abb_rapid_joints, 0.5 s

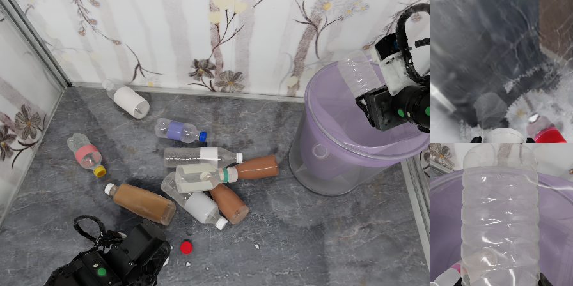R joints -2 115 134 -63 -10 -26, 521 -285 319, 70 16 -70, 40 -90 19, 48. L joints -36 79 38 -30 2 -102, 216 138 29, 24 -21 -95, 86 -41 31, 30. Camera 149 -9 751, 49 5 -87, 9 -100 -1
T_ROB_R: MoveAbsJ [-1.8,115.3,134.3,-63.3,-9.6,-26.0], vmax, fine, tool0;
T_ROB_R: g_MoveTo 48.3;
T_ROB_L: MoveAbsJ [-35.9,78.9,37.9,-29.8,2.1,-102.1], vmax, fine, tool0;
T_ROB_L: g_MoveTo 29.6;

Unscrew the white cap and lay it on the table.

T_ROB_R: MoveAbsJ [-2.5,129.3,138.4,-70.6,6.1,-52.2], vmax, fine, tool0;
T_ROB_R: g_MoveTo 5.5;
T_ROB_L: MoveAbsJ [-35.7,79.6,37.4,-30.3,0.9,-101.7], vmax, fine, tool0;
T_ROB_L: g_MoveTo 0.0;
